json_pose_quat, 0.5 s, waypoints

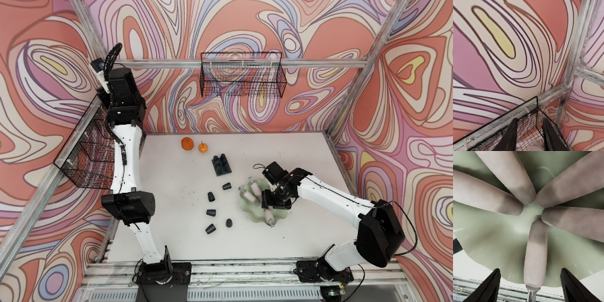R 225 -118 106, 6 17 -98, 1 -99 -17, 64. L 484 486 504, 58 81 -8, 82 -58 0, 27. Camera -119 65 896, 63 0 -78, -1 -100 -1
{"right": {"position": [0.225, -0.118, 0.106], "rotation": [0.086, -0.996, -0.003, -0.032], "gripper": 0.064}, "left": {"position": [0.484, 0.486, 0.504], "rotation": [0.310, -0.652, -0.338, -0.604], "gripper": 0.027}}

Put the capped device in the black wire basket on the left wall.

{"right": {"rotation": [0.086, -0.996, -0.003, -0.031]}, "left": {"position": [0.522, 0.534, 0.432], "rotation": [0.315, -0.662, -0.357, -0.579], "gripper": 0.000}}
